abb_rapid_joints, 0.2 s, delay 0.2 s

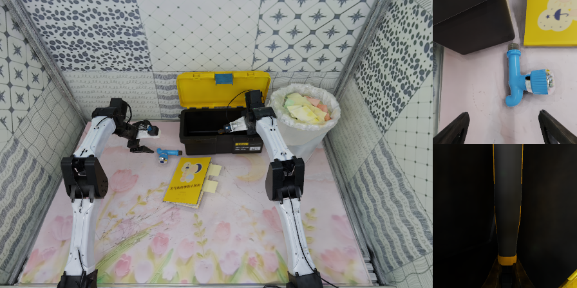R joints 9 154 152 -50 5 -98, 648 -207 91, 62 1 -79, 76 27 60, 11. L joints -1 151 147 -69 37 96, 557 199 76, 19 -61 -77, -95 9 -31, 77. Camera -111 -64 884, 63 0 -78, 0 -100 0
T_ROB_R: MoveAbsJ [9.0,153.8,152.3,-50.4,5.4,-98.2], vmax, fine, tool0;
T_ROB_R: g_MoveTo 10.5;
T_ROB_L: MoveAbsJ [-1.2,151.2,146.6,-69.4,37.2,96.0], vmax, fine, tool0;
T_ROB_L: g_MoveTo 76.7;

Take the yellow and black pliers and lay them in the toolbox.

T_ROB_R: MoveAbsJ [8.5,156.6,153.2,-50.2,3.4,-98.1], vmax, fine, tool0;
T_ROB_R: g_MoveTo 26.0;
T_ROB_L: MoveAbsJ [-1.2,152.2,145.5,-70.0,36.2,95.6], vmax, fine, tool0;
T_ROB_L: g_MoveTo 77.8;
